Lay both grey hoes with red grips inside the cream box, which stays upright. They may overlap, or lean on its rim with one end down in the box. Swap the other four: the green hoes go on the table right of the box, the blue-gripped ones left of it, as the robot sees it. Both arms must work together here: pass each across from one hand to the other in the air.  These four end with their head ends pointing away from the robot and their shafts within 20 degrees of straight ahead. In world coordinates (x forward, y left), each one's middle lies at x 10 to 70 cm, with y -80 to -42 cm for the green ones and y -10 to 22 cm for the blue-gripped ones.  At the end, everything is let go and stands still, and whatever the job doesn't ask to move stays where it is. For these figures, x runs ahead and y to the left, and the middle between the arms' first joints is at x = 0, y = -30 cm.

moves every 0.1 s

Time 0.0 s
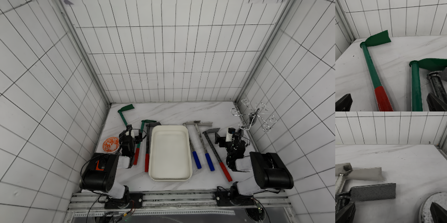C550 R588699369496526596600503504092 L433695374485527595599509513093

R499505497496500498460 L498504501496499499460
R497511494492500496460 L496509502492498498460
R492515488486499493476 L491510507486495496476
R487517484481498490500 L487506514482493493500
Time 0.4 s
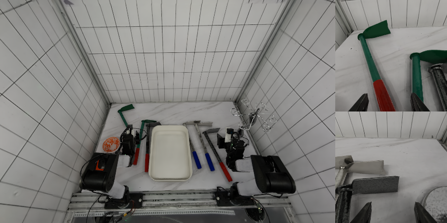C550 R586701367495534594600500505051 L433699375484537591599509513051

R484514480477497489500 L479499520478489491500
R484514478473497489500 L474497521474486489500
R485511476470496490500 L472499522470485488500
R486511473468495491500 L472504520468485487500
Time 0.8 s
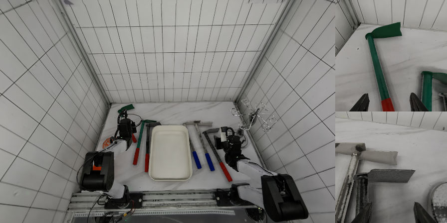C550 R579699363493550586599493512050 L424691388477553582597503525050

R487509469464494493500 L473515518464485486500
R487507466462493495500 L474520514462485485500
R486504465459492496500 L476519513464485486500
R484504463457490498500 L477517511467486487500
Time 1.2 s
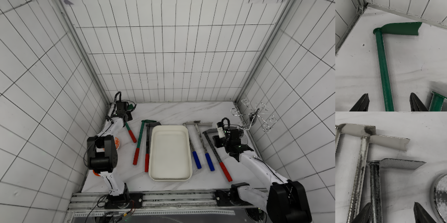C550 R574695359491573567598494520050 L415690402475576560592500539050

R484512472462490499500 L479521508470487488500
R485518480469491501500 L481524507472488488500
R489523485479493501500 L483529507477490490500
R492521492487495501500 L486530509482492492500
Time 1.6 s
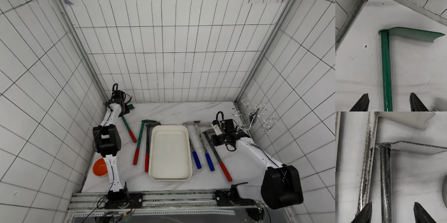C550 R571699357488588545596499526050 L408694412476587544588500548050

R494511495494497501500 L491530503488494495500
R495504498498497501500 L494526502493496497500
R495500498 L497517496495498498500
R496499498 L497508498497498498500
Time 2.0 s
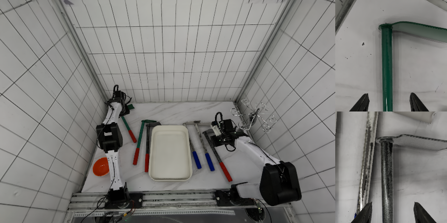C550 R571702356488590541596500527050 L407702414478591535586501552050

R496499498 L497503498
R496499498 L496503498
R496499499 L496504498
R497499499 L496505497
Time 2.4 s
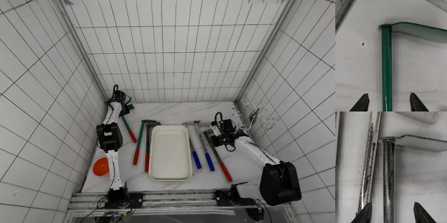C550 R570702356487590541596501529050 L406702414478591535585500552050

R498499499 L497504498
L498503497
hold
hold
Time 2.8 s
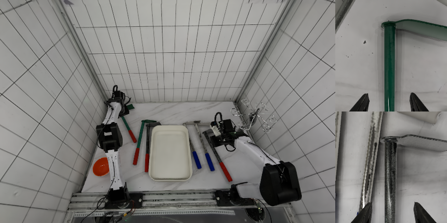C550 R570702356486590540596501529050 L406703413479592533585501553050

hold
hold
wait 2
R499503504502501500491
R498507506503502500491
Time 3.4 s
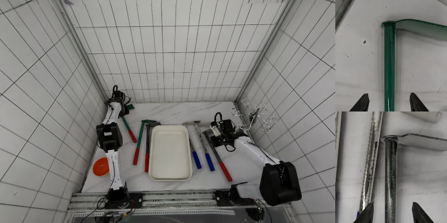C550 R569702356486590541595501530044 L406703413479592533585501553050

R497521508505502501495
R497536507505503500500
R499545502501503500500
R500543502
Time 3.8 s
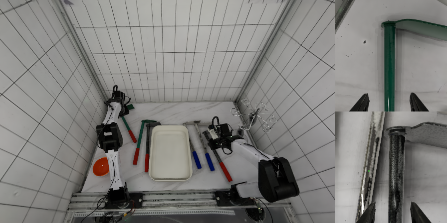C550 R568712355485590541595502531041 L406703413479592533585501553050

R502531504501503500500
R502524504
R503518502500502499500
R504516498
